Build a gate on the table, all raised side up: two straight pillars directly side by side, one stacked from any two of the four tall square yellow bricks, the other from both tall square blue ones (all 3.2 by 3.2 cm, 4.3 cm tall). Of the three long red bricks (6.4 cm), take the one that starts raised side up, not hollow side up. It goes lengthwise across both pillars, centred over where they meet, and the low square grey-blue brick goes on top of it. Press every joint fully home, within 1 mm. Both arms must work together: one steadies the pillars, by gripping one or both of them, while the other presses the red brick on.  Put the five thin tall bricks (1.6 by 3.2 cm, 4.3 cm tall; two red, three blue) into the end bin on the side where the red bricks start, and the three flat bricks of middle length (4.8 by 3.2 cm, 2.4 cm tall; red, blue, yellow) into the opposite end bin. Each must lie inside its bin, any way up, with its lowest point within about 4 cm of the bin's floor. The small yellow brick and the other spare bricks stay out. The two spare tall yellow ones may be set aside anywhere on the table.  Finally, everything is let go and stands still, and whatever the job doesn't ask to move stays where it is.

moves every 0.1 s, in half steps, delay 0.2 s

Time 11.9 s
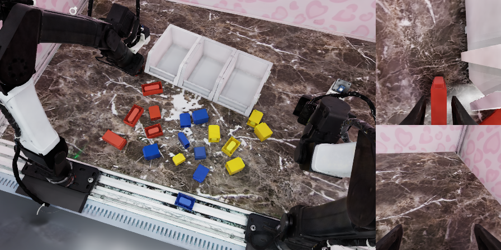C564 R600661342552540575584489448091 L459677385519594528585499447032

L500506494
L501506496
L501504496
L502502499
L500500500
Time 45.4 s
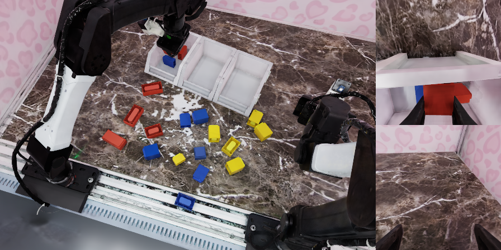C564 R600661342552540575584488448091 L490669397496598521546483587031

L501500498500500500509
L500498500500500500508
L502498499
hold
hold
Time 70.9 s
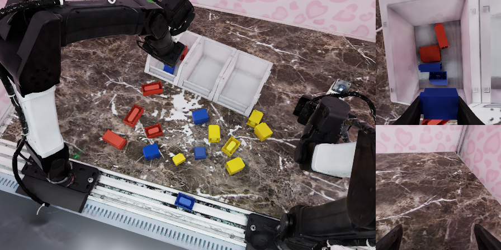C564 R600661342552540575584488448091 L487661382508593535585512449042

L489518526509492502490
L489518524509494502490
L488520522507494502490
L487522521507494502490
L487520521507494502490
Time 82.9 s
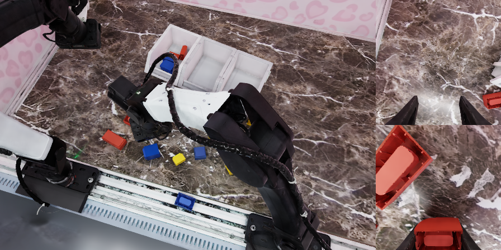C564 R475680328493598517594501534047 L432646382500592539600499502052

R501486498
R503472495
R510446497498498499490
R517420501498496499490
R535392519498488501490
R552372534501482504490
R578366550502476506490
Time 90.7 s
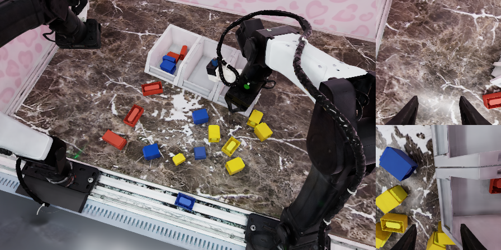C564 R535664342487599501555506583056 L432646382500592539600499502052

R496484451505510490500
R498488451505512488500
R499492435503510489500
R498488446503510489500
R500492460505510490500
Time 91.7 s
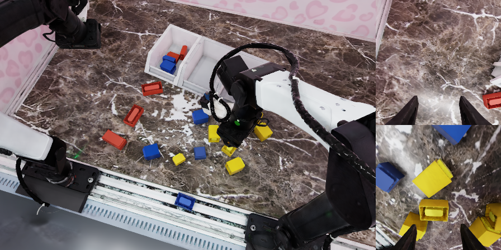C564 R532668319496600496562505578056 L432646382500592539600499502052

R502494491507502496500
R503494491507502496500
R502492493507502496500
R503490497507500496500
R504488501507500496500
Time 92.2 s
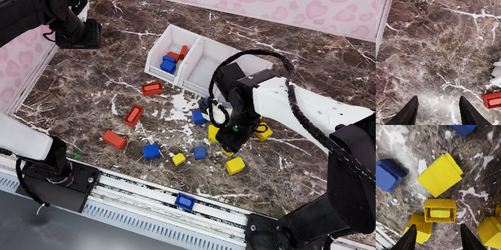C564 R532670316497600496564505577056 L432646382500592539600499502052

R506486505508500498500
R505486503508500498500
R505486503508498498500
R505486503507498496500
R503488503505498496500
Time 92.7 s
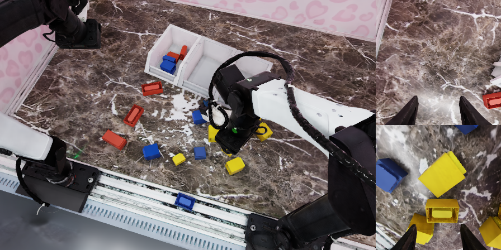C564 R531670315498600496565504576056 L432646382500592539600499502052

R502494501
R502496501
hold
hold
hold
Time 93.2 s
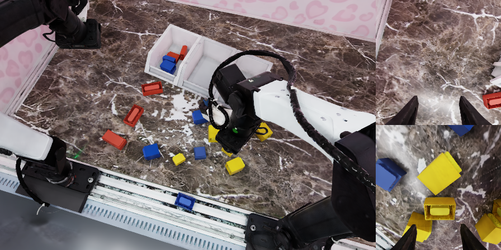C564 R532669316499600499564501577056 L432646382500592539600499502052

hold
hold
hold
hold
hold
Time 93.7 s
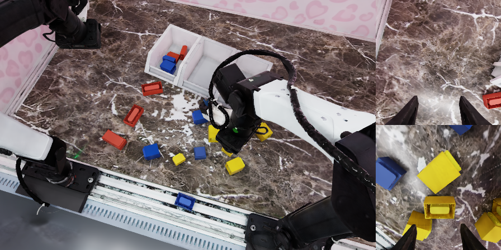C564 R532669315499600499564501577056 L432646382500592539600499502051

hold
R500514500
R499528502
R499540502
R500550500
R502552499
R500540500
R501534502
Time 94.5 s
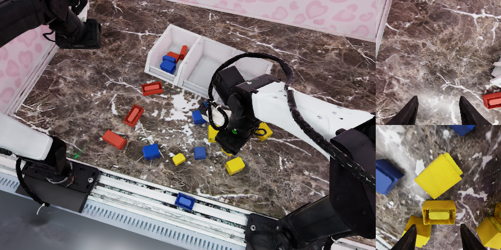C564 R532672316499600499564501577056 L432646382500592539600499502051

R501532502
R502536499
R503538497
R503538497
R503534497
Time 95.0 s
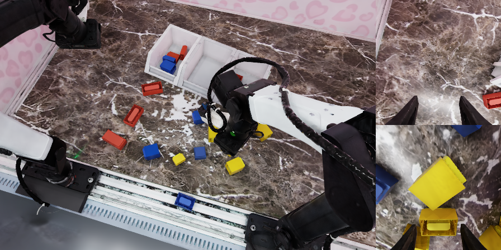C564 R531676316499600500564501577056 L432646382500592539600499502051

R503528497
R503522497
R505520494
R505520494
R505516494
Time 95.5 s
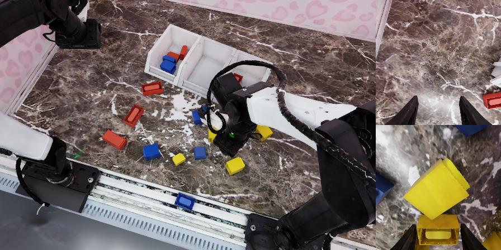C564 R531678317499600500564501577056 L432646382500592539600499502051

R503510497
hold
hold
hold
hold
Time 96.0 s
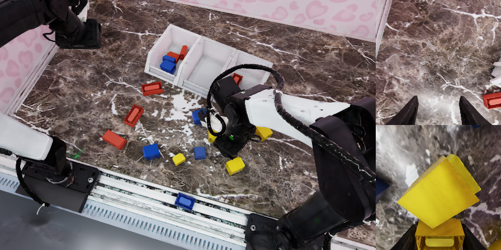C564 R532680316499600499564501577056 L432646382500592539600499502051

R499500498501498502460
R499500498501498502460
R499498498500500500460
R500498500502500499460
R500498500502500499460
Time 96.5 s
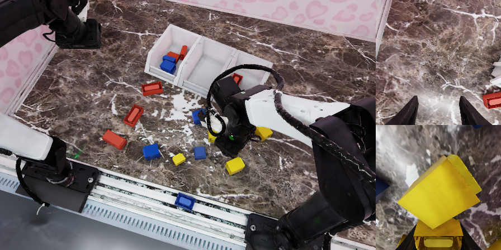C564 R532680316499600499564501577047 L432646382500592539600499502051

R500484500
R500468500
R500444513
R496420528501498502490
R492416555504496505490
R497426566502494506490
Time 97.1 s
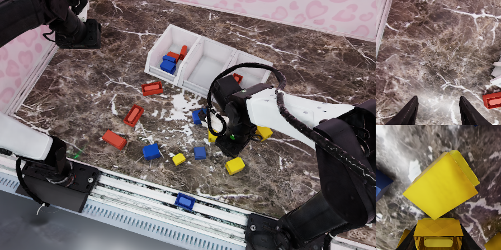C564 R531677316500600499563501577047 L432646382500592539600499502051

R503442564497492503490
R505458565494490502490
R505466565492490502490
R506468569495490504490
R505474551495492504490
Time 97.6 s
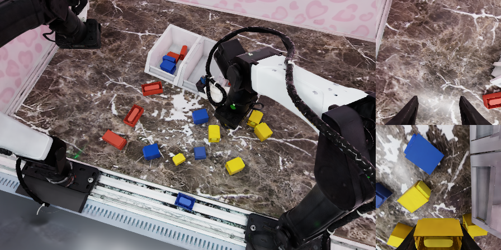C564 R530664332496600504561499580047 L432646382500592539600499502051

R509478552497490503490
R513480557495490504490
R516478574497488505490
R513484557497492503490
R518490551497490503490
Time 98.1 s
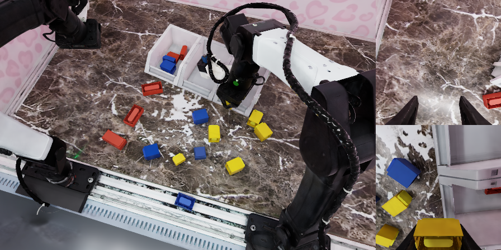C564 R531660346494600504557500582047 L432646382500592539600499502051

R522492552497488505490
R528492573500488506490
R525496555499492504490
R526504553499490504490
R527512548497488505490
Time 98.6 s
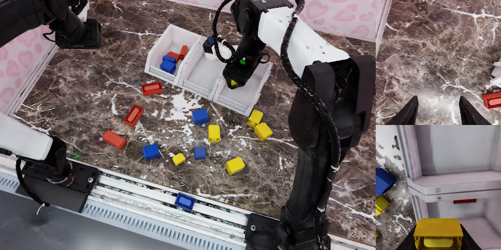C564 R536658361491599506552500585047 L432646382500592539600499502051

R528514558500488506490
R527528546499492504490
R517534528497492503490
R503534518499494502490
R496522516501496504490
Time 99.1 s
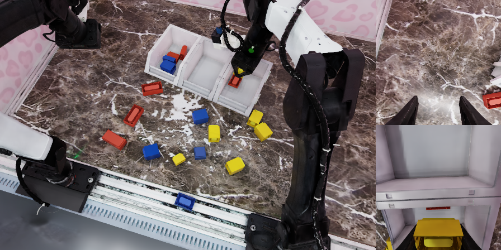C564 R541662371489599506548500588047 L432646382500592539600499502051

R496518516
R496520514
R497526509
R496528507
R495528506
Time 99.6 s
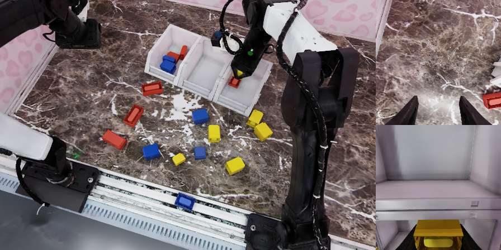C564 R541666373489599506546500589047 L432646382500592539600499502051

R495526506
R494526506
R495522506
R495516506
R495512504
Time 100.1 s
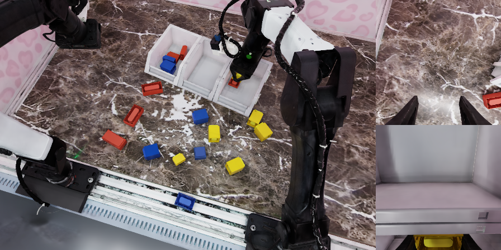C564 R541670373489599506546500589047 L432646382500592539600499502051

R495510504
R495510504
R495510504
R497508503
R497502503
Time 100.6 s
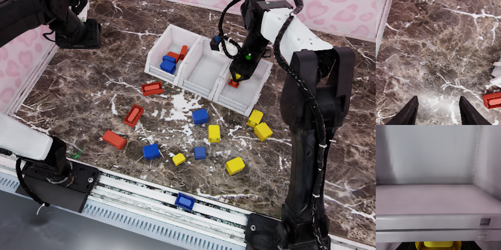C564 R541671373488599506546500589047 L432646382500592539600499502051

R497494505
R499492504
R499492504
R499494504
R501494504
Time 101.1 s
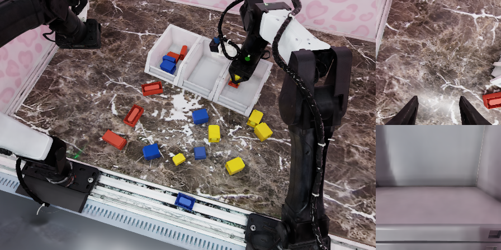C564 R541672373488599505546501589047 L432646382500592539600499502051

R501496502
hold
hold
hold
R501500498498500501514
R501500498498500501509
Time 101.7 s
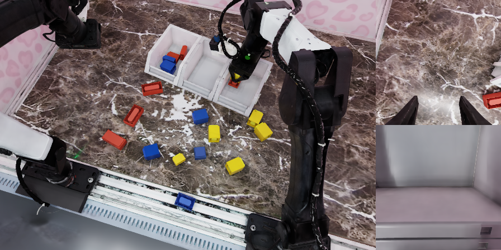C564 R541672374487599506546500589047 L432646382500592539600499502051

R501500498498500501508
hold
hold
hold
hold
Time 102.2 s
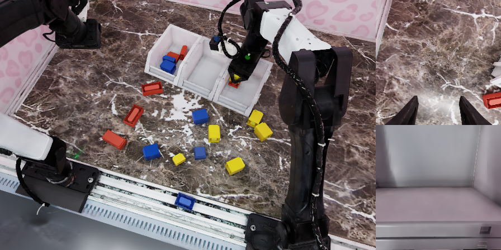C564 R540671374487599506546500589056 L432646382500592539600499502051

R501488498
R502472499
R502450499
R501434496
R494442473
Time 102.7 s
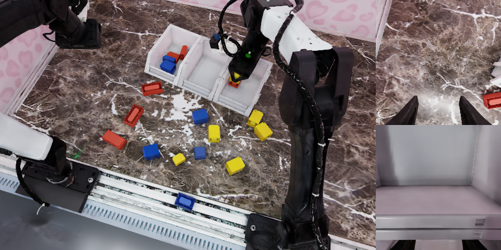C564 R540669374487599506546500589056 L432646382500592539600499502051

R486452448496498499500
R474470422
R468466414
R455462420511496501500
R451468429515496502500
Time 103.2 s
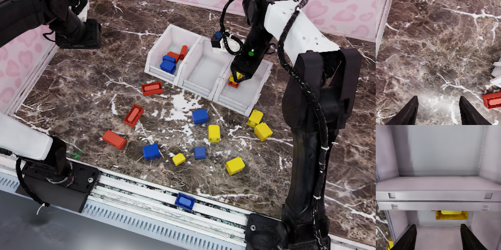C564 R540664367488599500546505588056 L432646382500592539600499502051

R455478434516498504500
R457484436516498504500
R467484460513500502500
R465484460513500502500
R463486453514500504500
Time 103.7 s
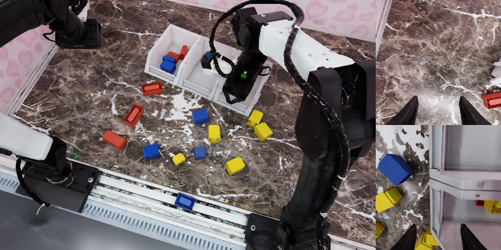C564 R533662348488599500543506590056 L432646382500592539600499502051

R462492428511498503500
R468486449511500503500
R466484456514500504500
R467490452513502502500
R462496430511500501500
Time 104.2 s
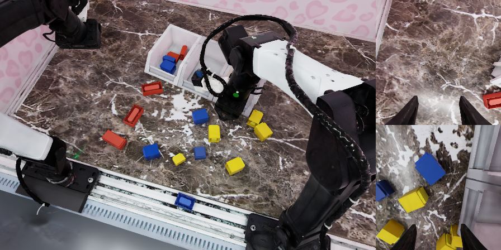C564 R527662336487599501542505591056 L432646382500592539600499502051

R467492447511500501500
R471490452511502503500
R472494448511502503500
R468500430511502501500
R472496448511500501500
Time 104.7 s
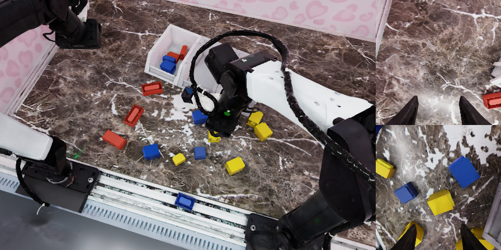C564 R521662323486599501540505591056 L432646382500592539600499502051

R471496452511502503500
R470498450511504503500
R469500432509504503500
R472496448509502503500
R473496452509504503500
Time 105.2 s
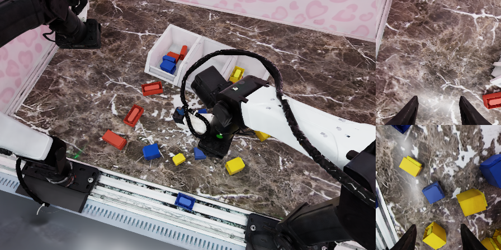C564 R515663310486599502538504592056 L432646382500592539600499502051

R471500446509504503500
R466504431509504503500
R474500447509504503500
R473500452510506505500
R471500452510506505500
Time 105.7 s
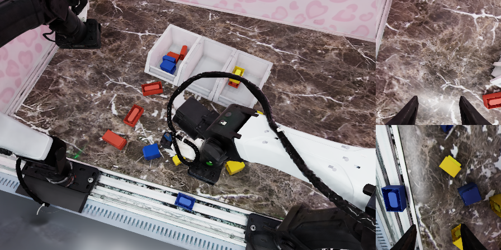C564 R509664295486599501535504594056 L432646382500592539600499502051

R471502446510506505500
R472500450508506506500
R477506465508508506500
R480510477510508505500
R483512484510506505500
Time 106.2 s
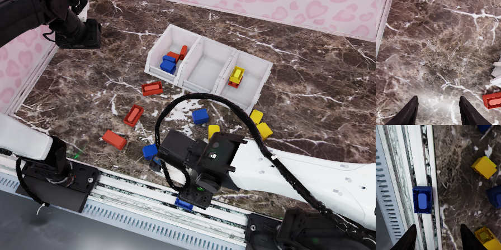C564 R504665282486599501534504594056 L432646382500592539600499502051

R484512490510504505500
R484510494508504506500
R486512494508504506500
R486514494508502506500
R487514491507502504500
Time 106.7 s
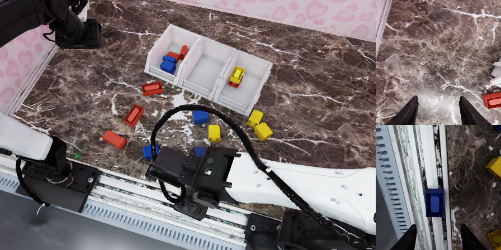C564 R502666278485599502536503593056 L432646382500592539600499502051

R488512495507502504500
R489510499507502504500
R493508504507502504500
R495506506509500503500
R495506506509500503500
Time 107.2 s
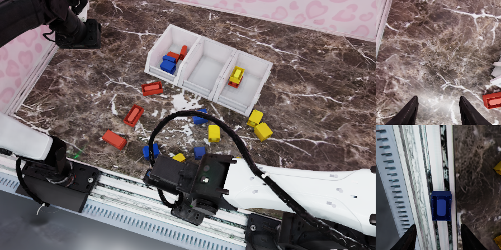C564 R500668276484599502537504593056 L432646382500592539600499502051

R495506506507500502500
R495504506507500502500
R495502506507500502500
R497502503
hold
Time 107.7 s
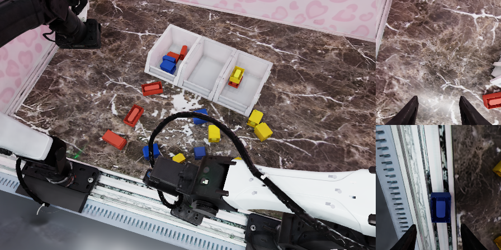C564 R500668276484599504537502593056 L432646382500592539600499502051

hold
hold
hold
hold
R500512500498500501492
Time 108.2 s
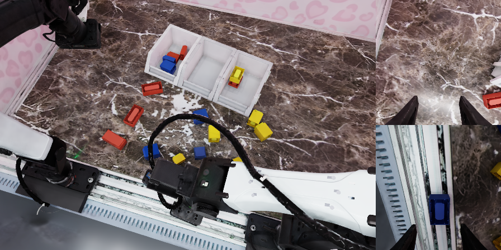C564 R500669277484598506537500593056 L432646382500592539600499502051

R499524502498498501492
R497536503498498501495
R493540504
R489536503
R489522503
R489518503
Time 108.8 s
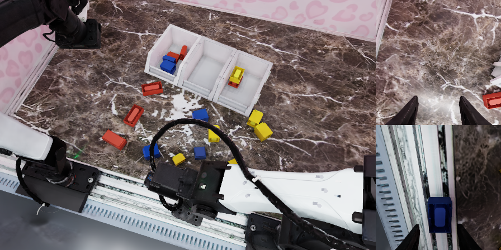C564 R500674277484599506537500593048 L432646382500592539600499502051

R492518502
R494522502
R496524501
R494522502
R496518501
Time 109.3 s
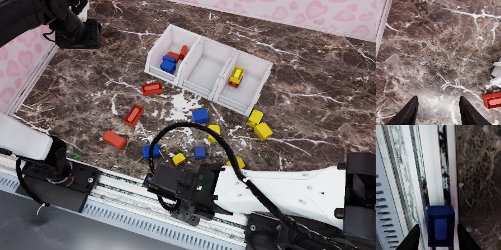C564 R499677277483598506537500593048 L432646382500592539600499502051

R496512501
R498508501
R500506500
R502506499
R502508499
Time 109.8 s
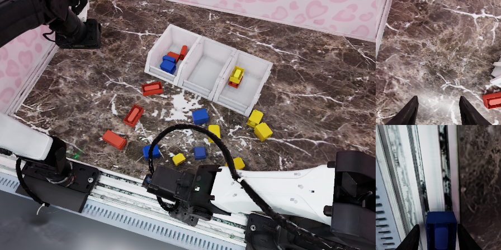C564 R498679277482598507537500593048 L432646382500592539600499502051

R502506499
R502504499
hold
hold
hold
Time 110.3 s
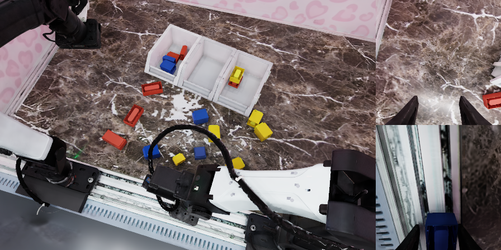C564 R498680277483598506536501593048 L432646382500592539600499502051

hold
R501500502500500500460
R501500502502500499460
R500500500502500499469
R502500499502500499469
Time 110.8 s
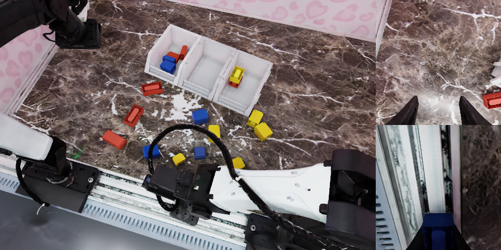C564 R498680277483598505535501594031 L432646382500592539600499502051

R502500499500500500469
R504486499
R506470498
R512452507501506498490
R513434517502510499490
R521438542506526498490
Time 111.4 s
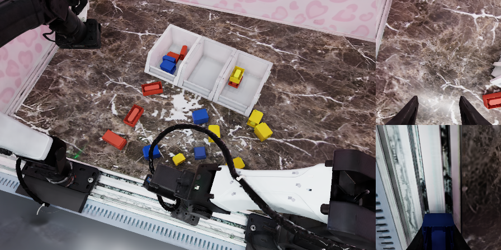C564 R499679277484599505535501593031 L432646382500592539600499502051

R536452562506538494490
R550468577507546489490
R552472581507550488490
R537476560506536492490
R533476559506536492490
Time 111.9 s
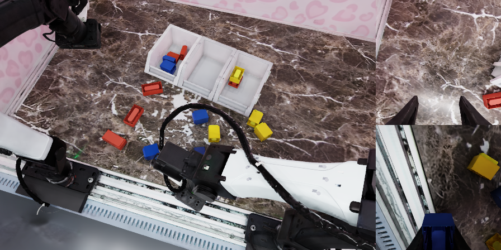C564 R504672286487599509552499586031 L432646382500592539600499502051

R538480564506540492490
R531482555506534492490
R535482560508538491490
R536480564507540489490
R532482557506536492490
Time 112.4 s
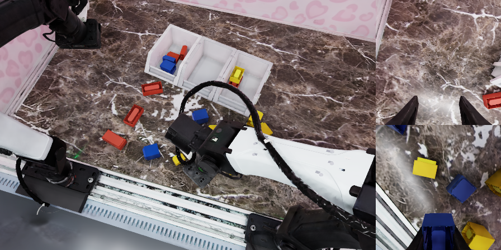C564 R510669298493599515570494571031 L432646382500592539600499502051

R536480564508538491490
R541480565507542489490
R535482554505536490490
R537480560507538489490
R542480563507542489490
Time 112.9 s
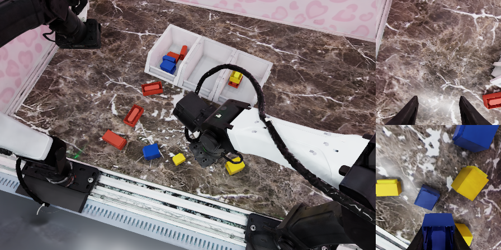C564 R516667310501598518584489553031 L432646382500592539600499502051

R535482554506536492490
R539482561507538489490
R542480563507542489490
R537482554505536490490
R543480558507540489490
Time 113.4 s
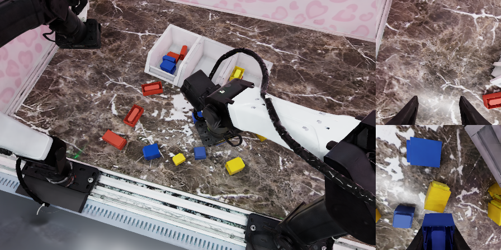C564 R522666321509598519593485533031 L432646382500592539600499502051

R545480559505542488490
R538482551505536488490
R544480556505540488490
R548480556504542486490
R542480548505536488490
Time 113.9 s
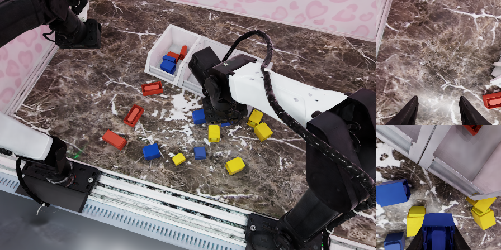C564 R528664334517597519598481510031 L432646382500592539600499502051

R545480553507540488490
R550480554504544486490
R541482546505536488490
R549482550504540486490
R552480549502544485490
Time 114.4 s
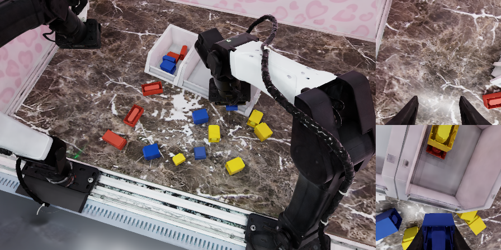C564 R534662348525595517596478484031 L432646382500592539600499502051

R542480544502536487490
R545492539502536487490
R545500524500534485490
R535518521500526487490
R531530512501520489490
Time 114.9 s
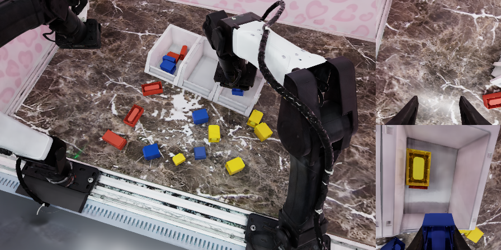C564 R540662357531594513590475464031 L432646382500592539600499502051

R525532499502512491490
R519528501502508491490
R516526504502506493490
R516520506504506493490
R516520504504506493490
